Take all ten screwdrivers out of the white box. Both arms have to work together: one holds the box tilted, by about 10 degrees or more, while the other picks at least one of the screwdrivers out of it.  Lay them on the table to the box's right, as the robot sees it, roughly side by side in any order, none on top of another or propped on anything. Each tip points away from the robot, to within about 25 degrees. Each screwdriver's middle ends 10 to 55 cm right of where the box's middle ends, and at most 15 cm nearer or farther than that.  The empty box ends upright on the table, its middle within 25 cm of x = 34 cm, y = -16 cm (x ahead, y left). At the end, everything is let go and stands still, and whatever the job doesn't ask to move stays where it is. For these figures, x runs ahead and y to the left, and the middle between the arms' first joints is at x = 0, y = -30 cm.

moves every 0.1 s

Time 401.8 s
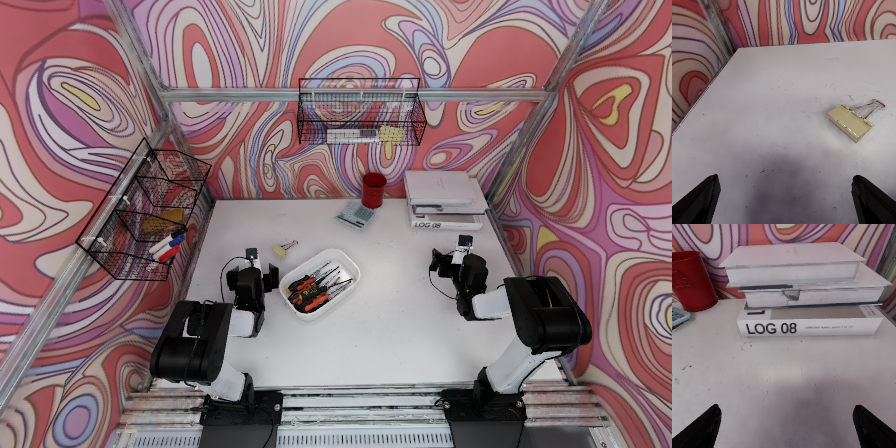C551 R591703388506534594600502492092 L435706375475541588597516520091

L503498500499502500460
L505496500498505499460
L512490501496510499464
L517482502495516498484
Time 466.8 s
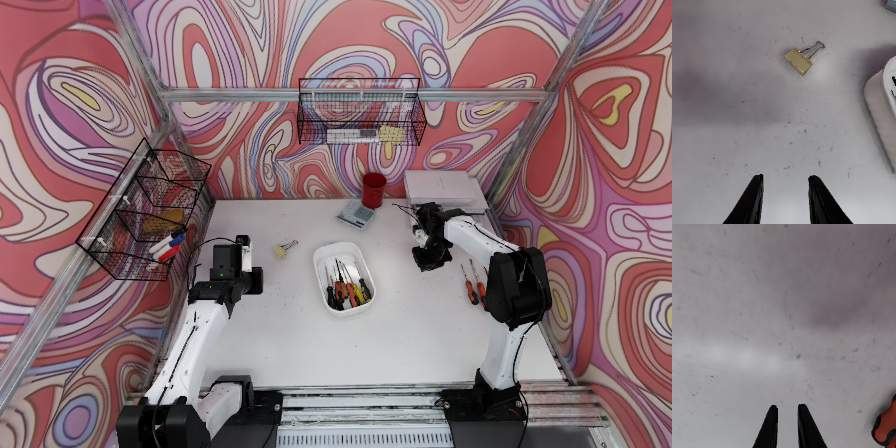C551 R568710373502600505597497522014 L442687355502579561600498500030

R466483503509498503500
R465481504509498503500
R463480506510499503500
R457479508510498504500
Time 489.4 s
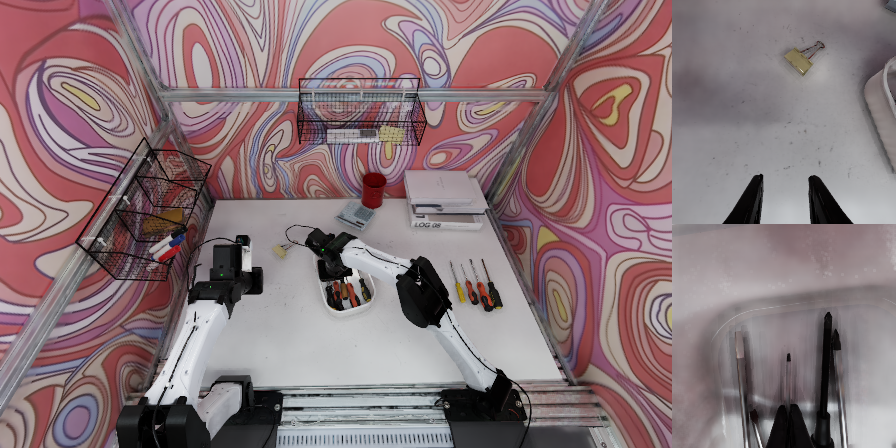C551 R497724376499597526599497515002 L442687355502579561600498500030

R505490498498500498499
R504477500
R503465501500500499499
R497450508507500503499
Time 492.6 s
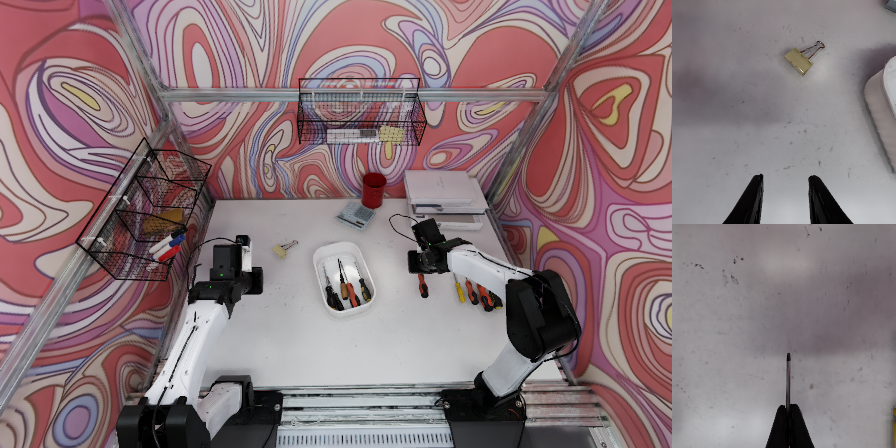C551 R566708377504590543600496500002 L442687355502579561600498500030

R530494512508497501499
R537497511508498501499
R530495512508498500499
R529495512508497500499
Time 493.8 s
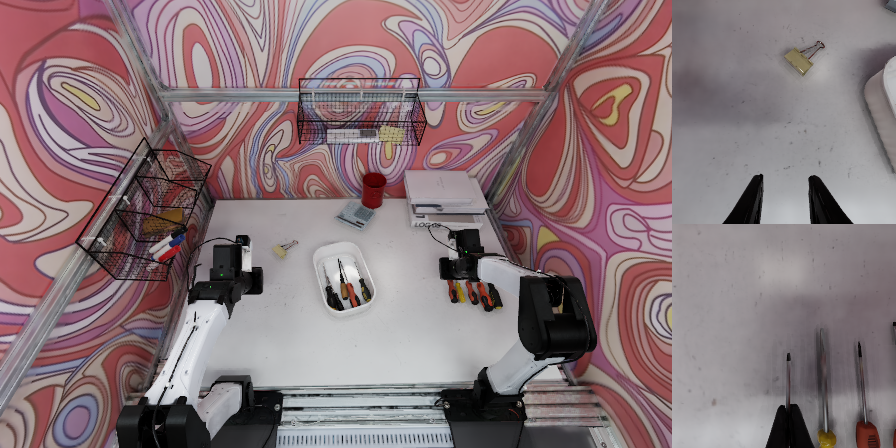C551 R590717377504589546600497498002 L442687355502579561600498500030

R502511509504497499499
R502510508503498499499
R502506509504498500499
R502504508504499500499
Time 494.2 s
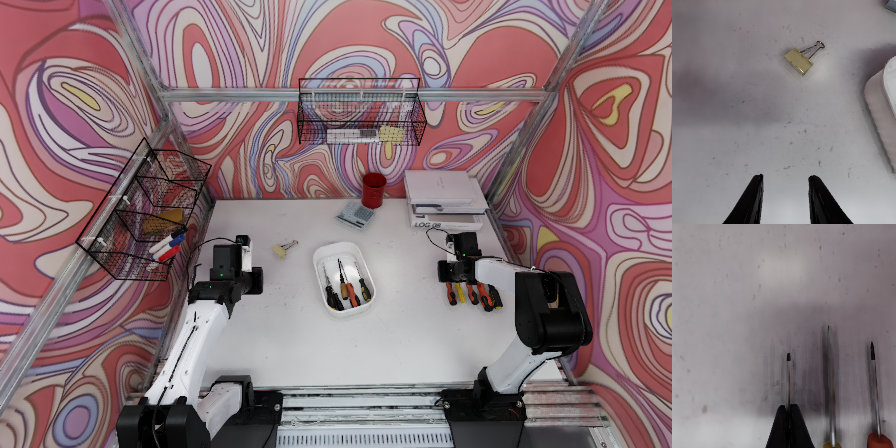C551 R590721377503589546600497499002 L442687355502579561600498500030

R502504505503499500499
R503505503501499499499
R503506502
R503505503
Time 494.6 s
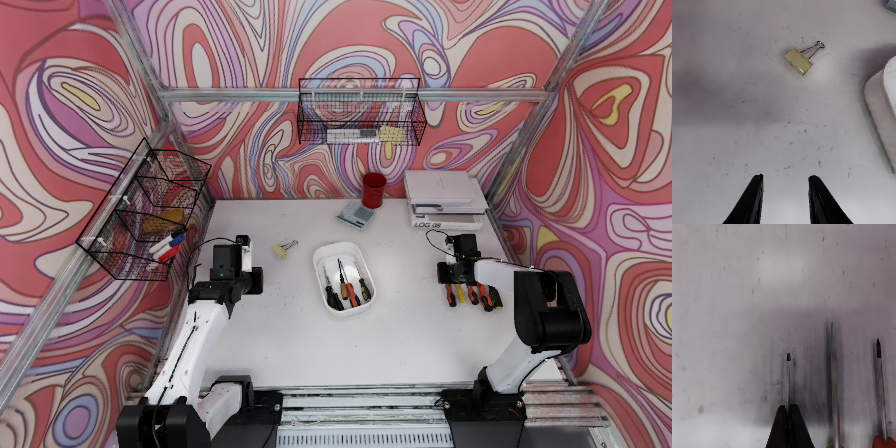C551 R590723376503590544600497499002 L442687355502579561600498500030

R503503504
R503501506
R503499507503499499499
R503499507503499499499
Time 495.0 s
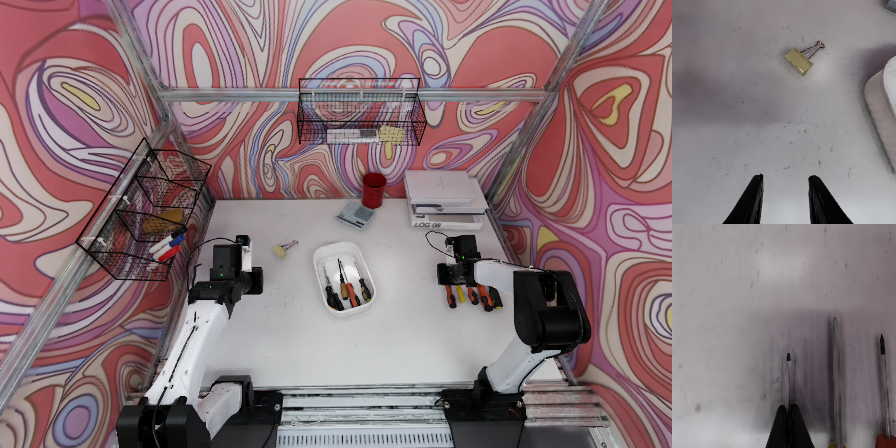C551 R590723375503590544600497499002 L442687355502579561600498500030

R503499507
R503499506
R502499505
R501499503
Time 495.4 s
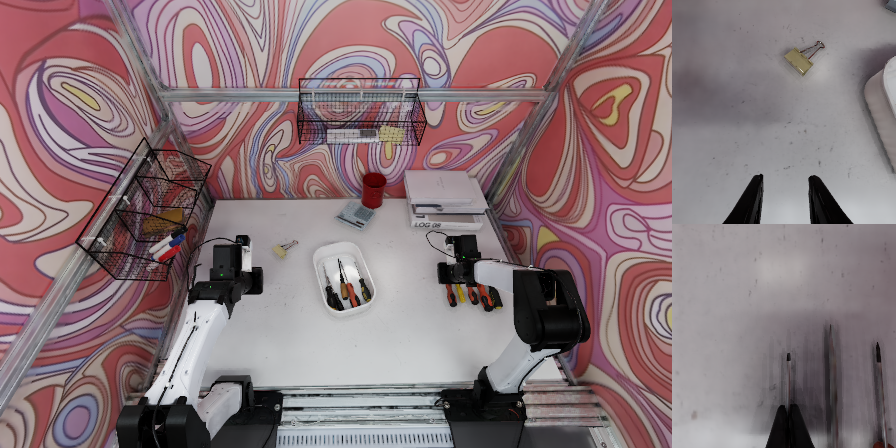C551 R590723377503589546600496500002 L442687355502579561600498500030

hold
hold
hold
hold
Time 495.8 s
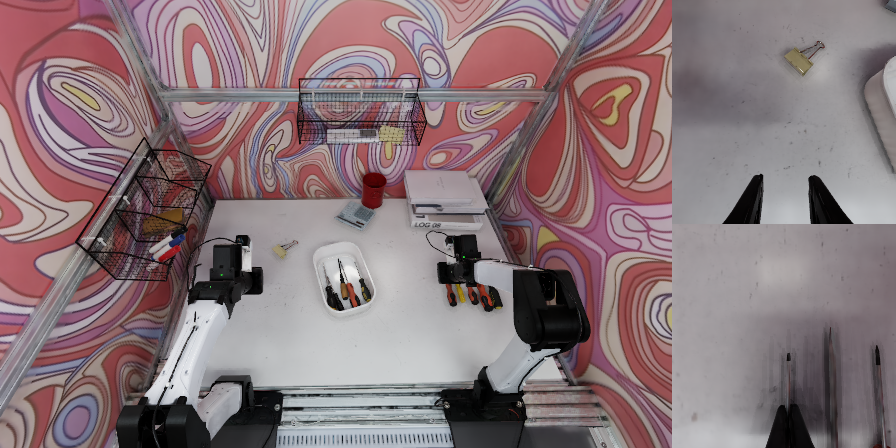C551 R590723377503588546600496500002 L442687355502579561600498500030

R500500500499500500514
R500500500499500500510
R500492500500500500507
R500484500
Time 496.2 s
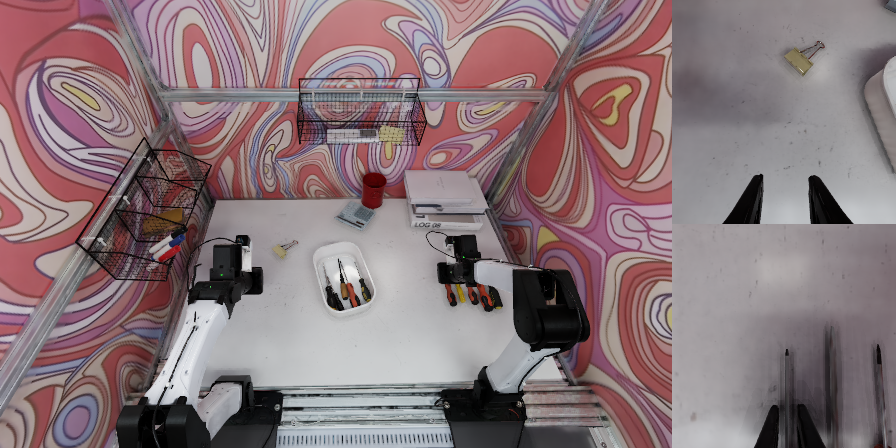C551 R590723377503589545600496500012 L442687355502579561600498500030

R494469500499499500500
R488453502
R474451503500497500500
R463461499499496500500
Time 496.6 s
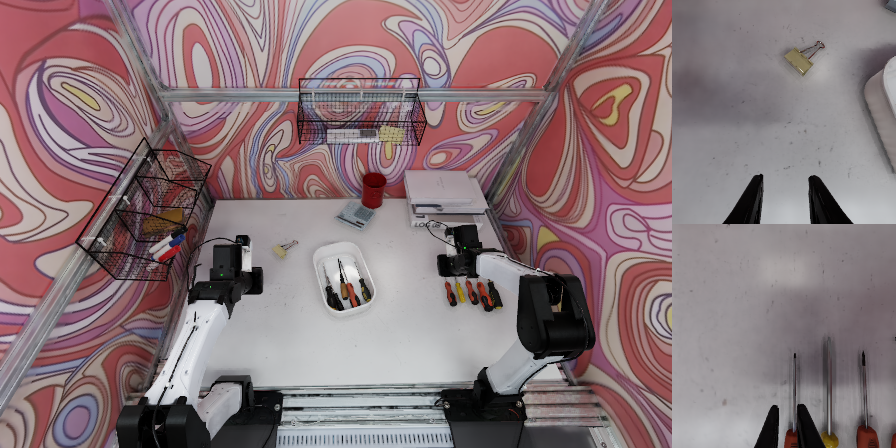C551 R586713379502589546600496503012 L442687355502579561600498500030

R460478493495496500500
R461487489493498500500
R462488492494499499500
R460489495494499499500
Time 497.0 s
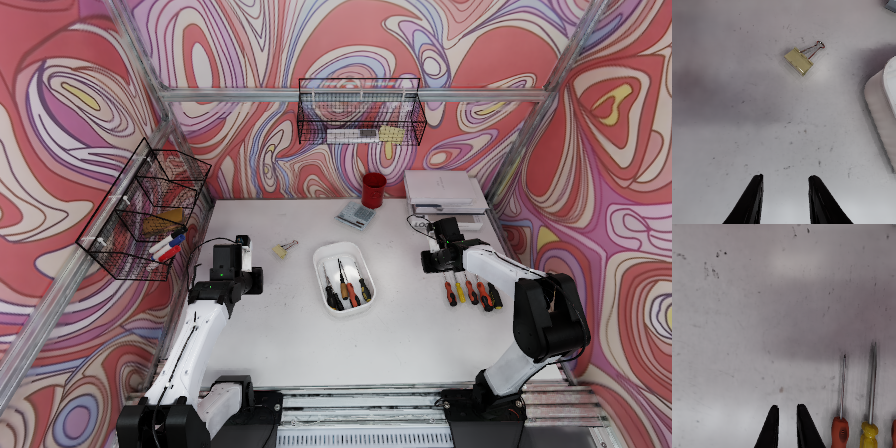C551 R572708378498590542599497511012 L442687355502579561600498500030

R473495495495501499500
R474496494494501499500
R471495493494500498500
R462491496495499498500
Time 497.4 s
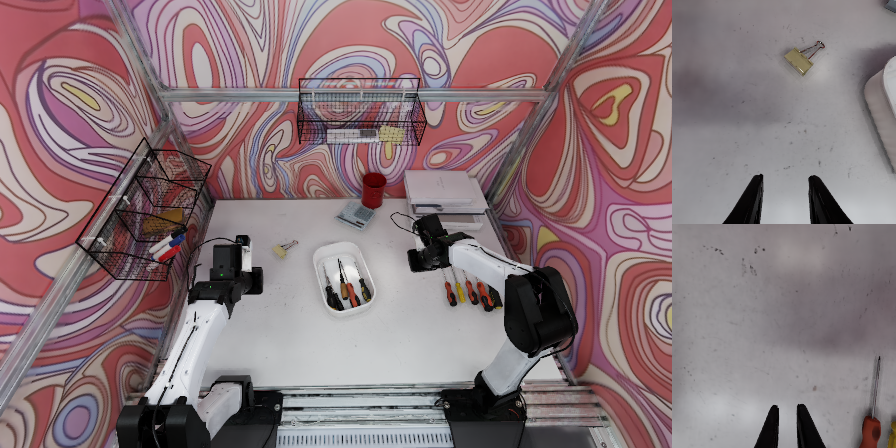C551 R561707377496592538599498515012 L442687355502579561600498500030

R470493496496499498500
R472494495496500498500
R471494494495500497500
R464492496495499497500
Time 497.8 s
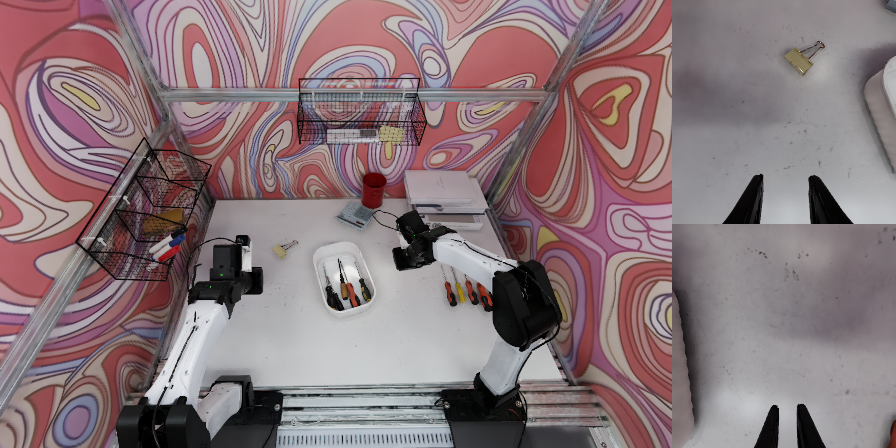C551 R550706377495594535598498520012 L442687355502579561600498500030

R471493495496499498500
R472494493495499498500
R471495492494500497500
R463493495494499497500
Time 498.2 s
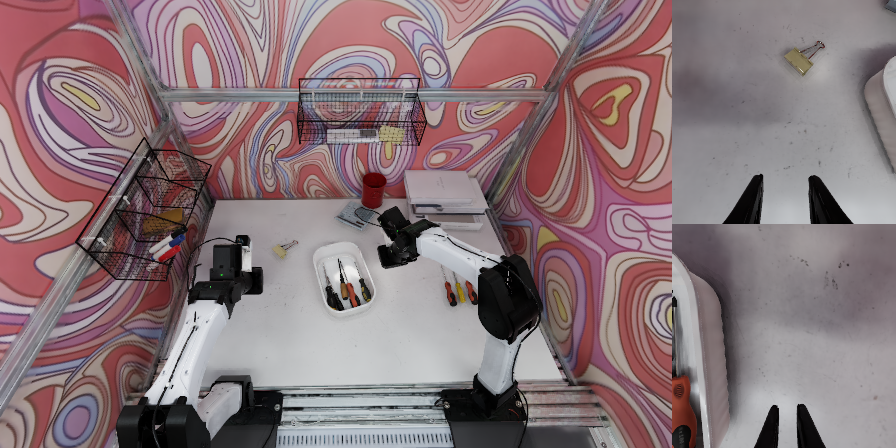C551 R539704378494595531597498524012 L442687355502579561600498500030

R472495493495499497500
R472496491495499497500
R472497490495500497500
R464496494495500497500
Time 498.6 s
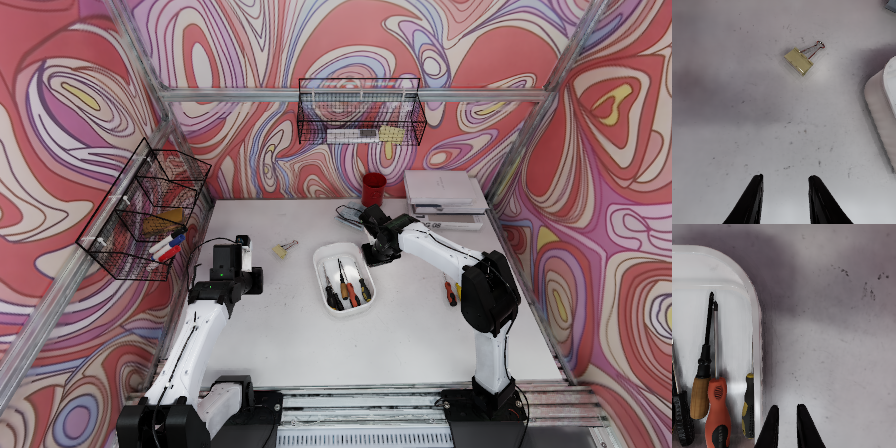C551 R527703378494596528596498528012 L442687355502579561600498500030

R474498493496500497500
R476501491496501497500
R481503490497502497500
R479502494498502497500
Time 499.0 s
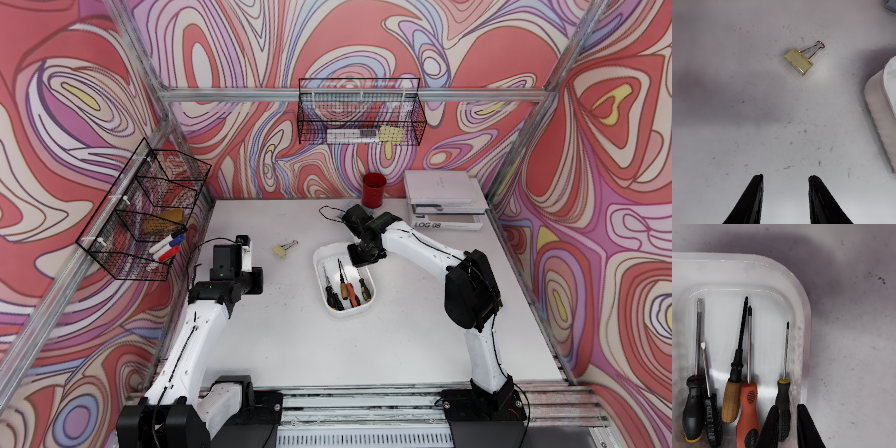C551 R518703377493596526595498530012 L442687355502579561600498500030

R482502495498503497500
R484501494499502497500
R489500495499502497500
R493500496499502497500
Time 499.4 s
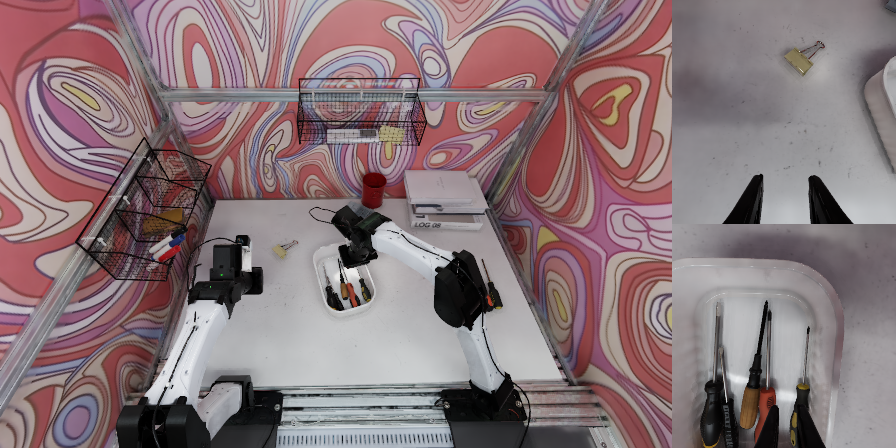C551 R512704377493597525595499530012 L442687355502579561600498500030

R493500497499503497500
R493501496500503497500
R493501495500502497500
R493501495500502497500
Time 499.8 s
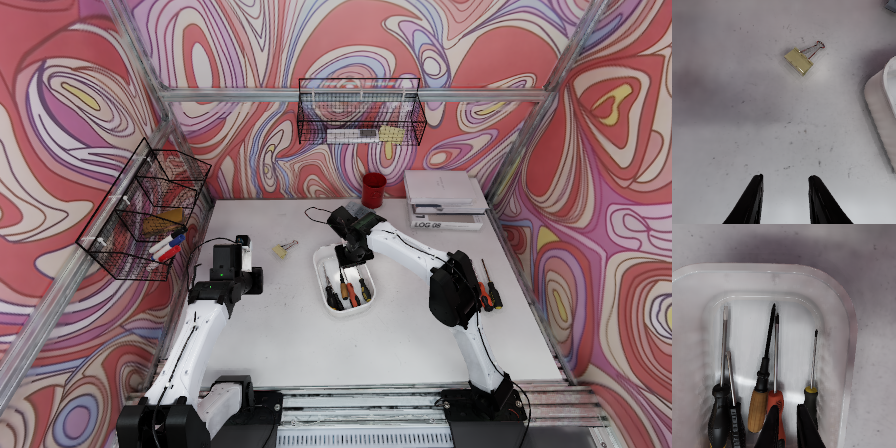C551 R509704377494597525595499530012 L442687355502579561600498500030

R495500496500502497500
R498499497500502497500
R500499496500502497500
R501499497500502497500
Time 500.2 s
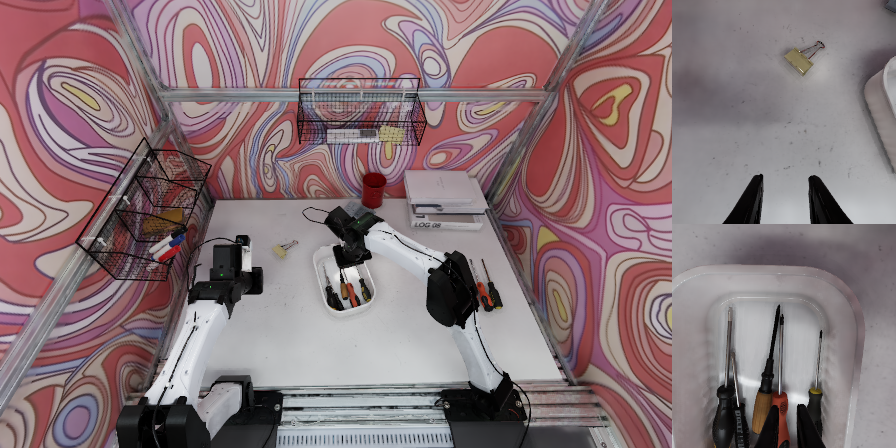C551 R508704377494597525596498530012 L442687355502579561600498500030

R501499497
R500499497
R500500497
R501500498
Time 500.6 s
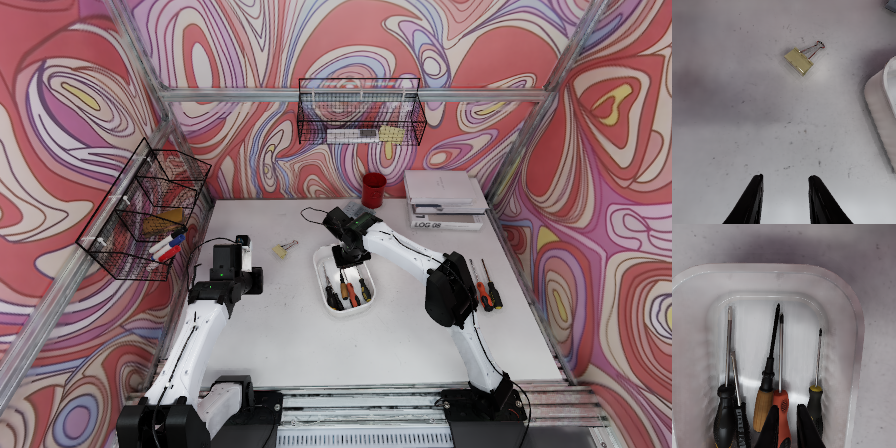C551 R508704376496597525596497529012 L442687355502579561600498500030

hold
hold
hold
hold
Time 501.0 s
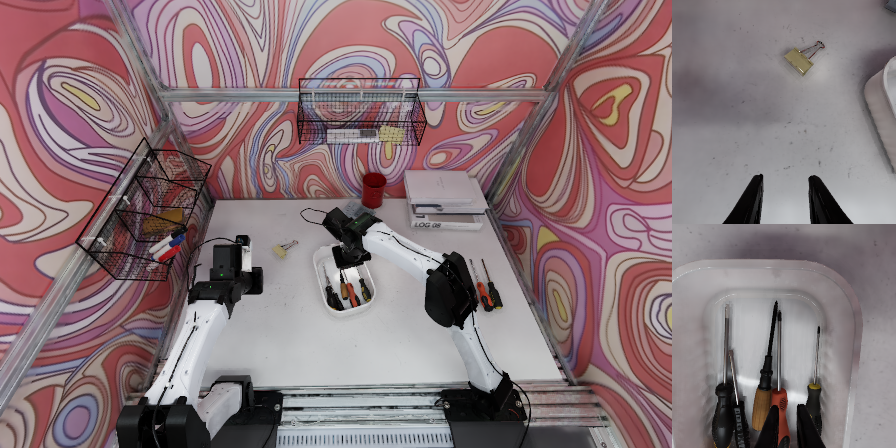C551 R508704376497597525596496528012 L442687355502579561600498500030

hold
R498507500
R496514499
R496527499
R497536498
R498538497
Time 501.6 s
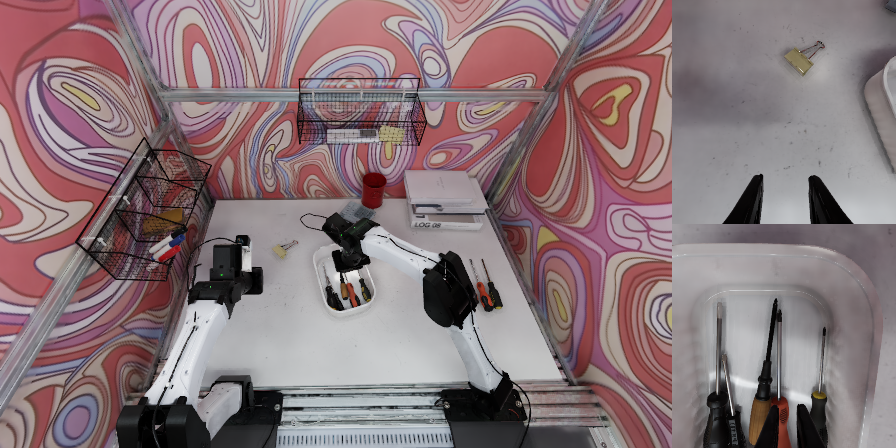C551 R509711375498597524596495528012 L442687355502579561600498500030

R496526500
R495519501
R495516502502500503500
R497518500
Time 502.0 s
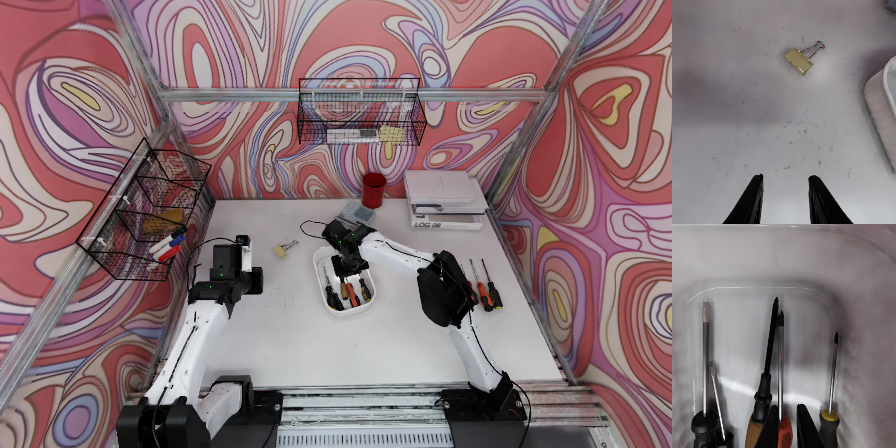C551 R508717375497597524596496528012 L442687355502579561600498500030

R499517499
R498514499
R498512499
R499513498
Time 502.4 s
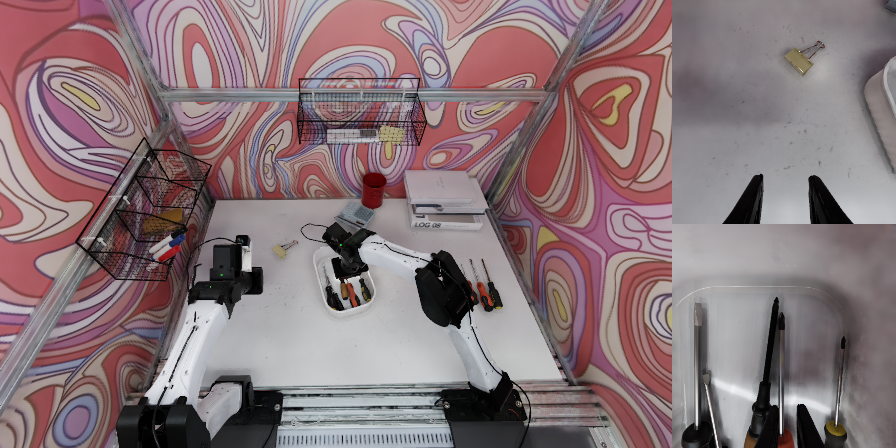C551 R508720376496597525596496527012 L442687355502579561600498500030

R500514498
R500516497
R500514497
R500511497
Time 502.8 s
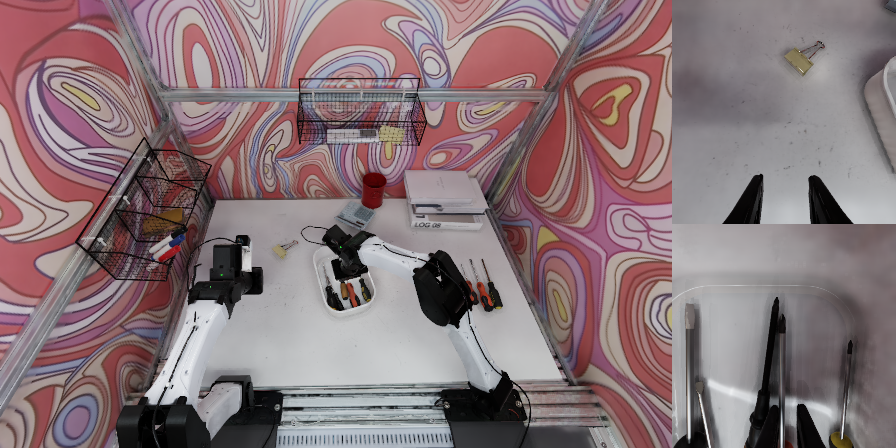C551 R508722376496597525596496527012 L442687355502579561600498500030

R500508497
R500507497
R501507496
R501506496
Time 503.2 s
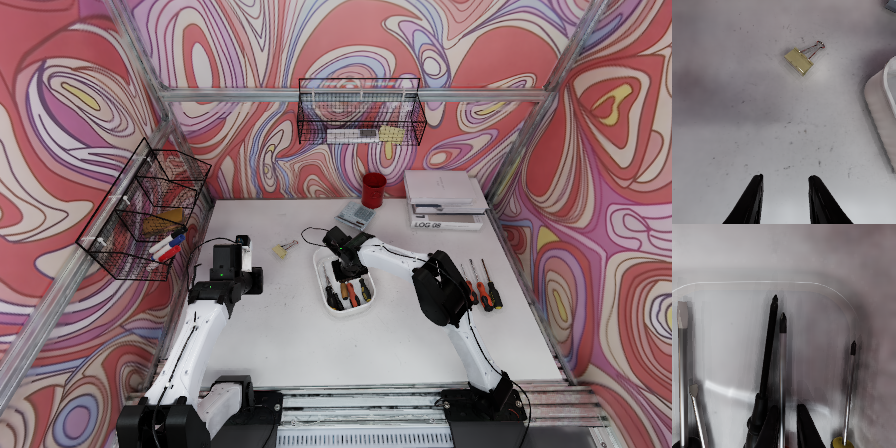C551 R508724376497597525596496527012 L442687355502579561600498500030

R500503498
R498499499
R498499500
hold
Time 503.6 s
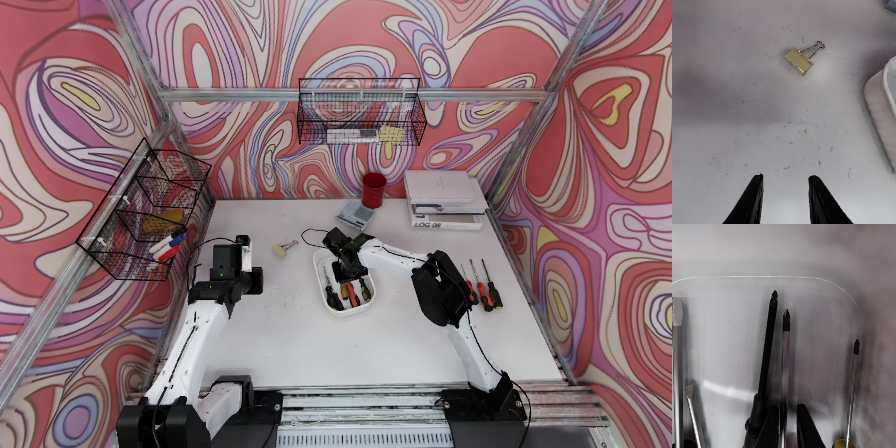C551 R508724375497597525596496528012 L442687355502579561600498500030

hold
hold
R499499499499500500488
R499499499499500500488
hold
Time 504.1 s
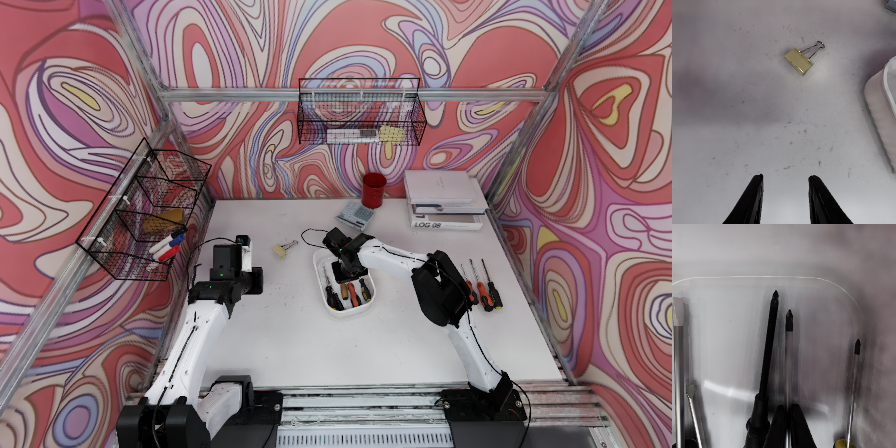C551 R508724375496597525596496528004 L442687355502579561600498500030

R500498500
R501495498
R502491497498500498497
R502479498
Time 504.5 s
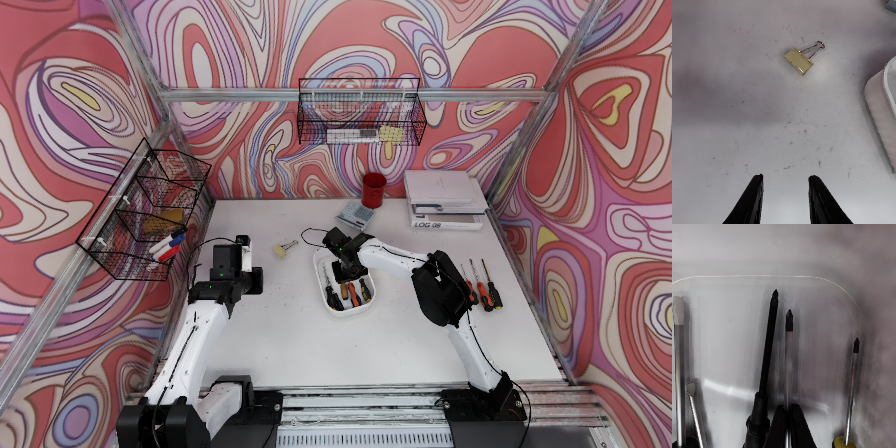C551 R508723375497597524596496528004 L442687355502579561600498500030

R501468500
R500456501501501500497
R501448500503501500497
R504442500505503501497
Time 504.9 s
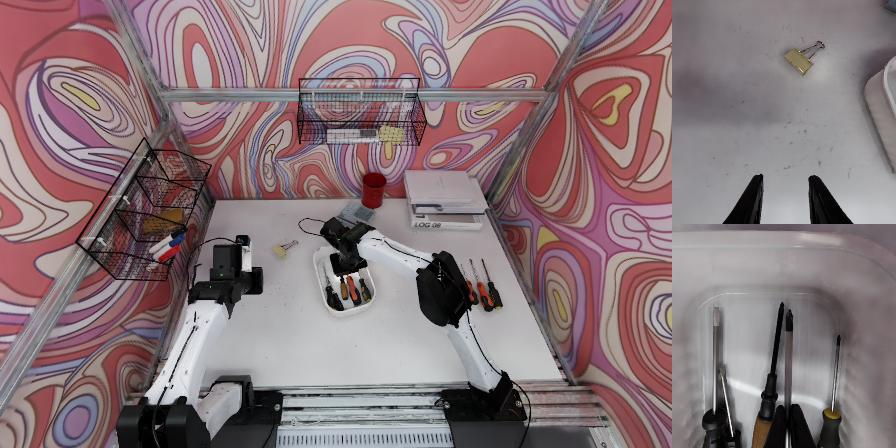C551 R506714376497597524596496527004 L442687355502579561600498500030

R506433501508504502497
R518436507511506504497
R530440513514507506497
R542456512512508505497
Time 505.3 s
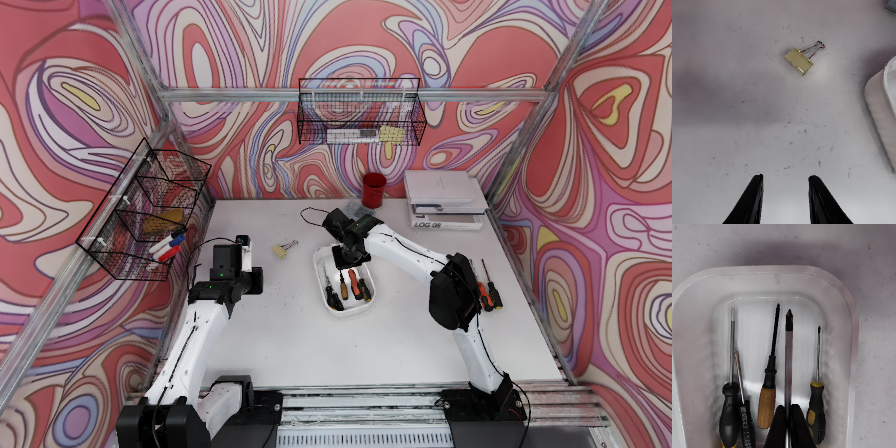C551 R510701375495596529597498524004 L442687355502579561600498500030

R550473514510508503497
R550484516508508502497
R548489514508506502497
R545488512508504502497
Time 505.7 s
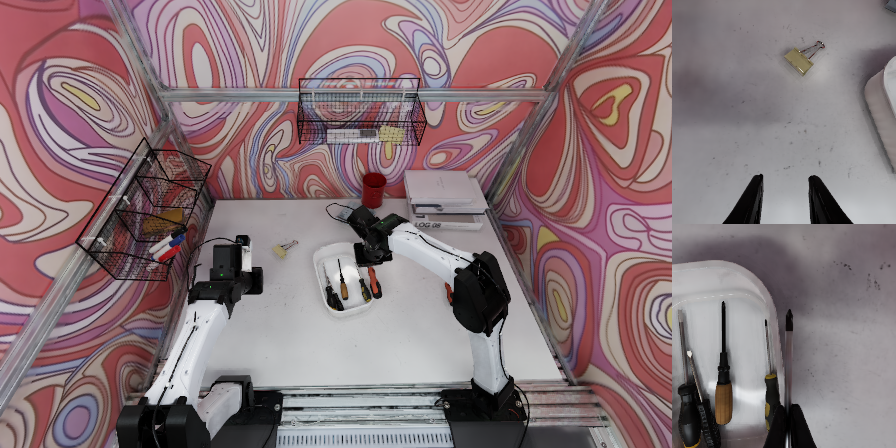C551 R526702376498596529599497515004 L442687355502579561600498500030

R544485511509503502497
R529481511509502503497
R529484511509501503497
R532489510508501502497
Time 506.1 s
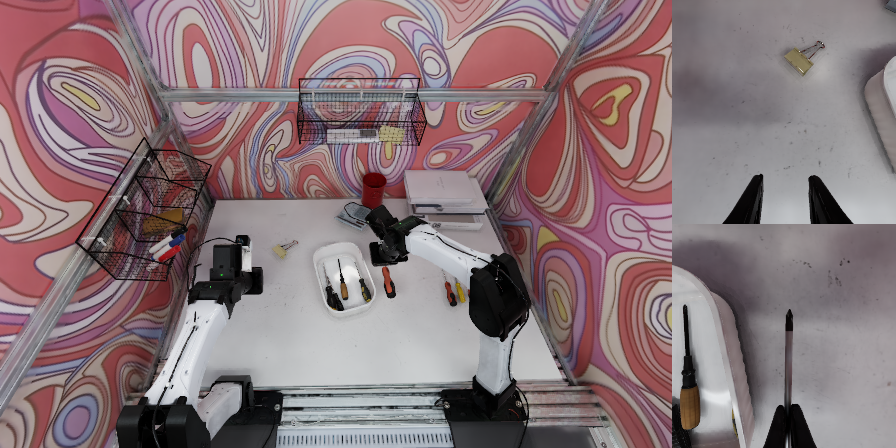C551 R537702377499595532599497511004 L442687355502579561600498500030

R542494508507502502497
R532490509507501502497
R530490509508500502497
R530492509508499503497
